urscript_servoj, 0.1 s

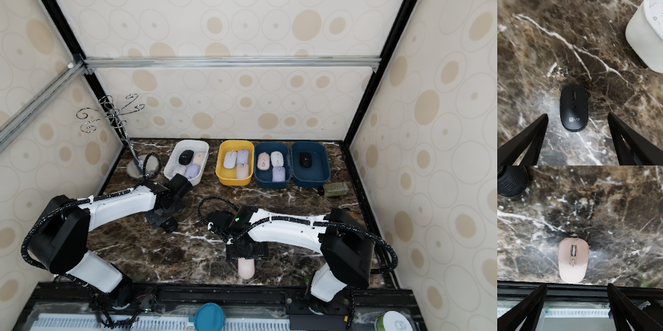R joints 65 88 58 -61 6 59, 121 -84 83, 9 -4 -100, 11 -99 5, 83. L joints -32 89 52 -46 -27 -74, 273 230 72, 32 33 -89, 71 -71 0, 84. Camera -167 -97 858, 66 2 -75, 2 -100 0
servoj([1.1295, 1.5326, 1.0133, -1.0569, 0.1026, 1.0249]) # right
rq_move(27) # right
servoj([-0.5516, 1.5538, 0.9026, -0.8042, -0.4658, -1.2965]) # left
rq_move(24) # left

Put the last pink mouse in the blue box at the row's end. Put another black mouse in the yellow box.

servoj([1.1592, 1.4962, 0.9858, -1.0093, 0.0955, 1.0921]) # right
rq_move(24) # right
servoj([-0.5658, 1.5232, 0.9022, -0.8420, -0.5066, -1.3344]) # left
rq_move(20) # left
